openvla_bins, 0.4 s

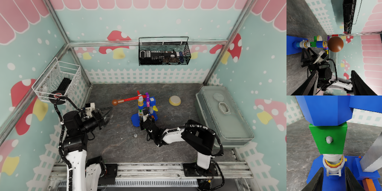R -1 154 892, -36 -47 81, 93 -28 25, 37. L -177 93 663, 71 -43 56, 19 -64 -74, 60. Camera 883, 0 -63 -78

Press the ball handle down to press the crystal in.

135 134 119 127 130 128 103 128 122 125 146 95 168 164
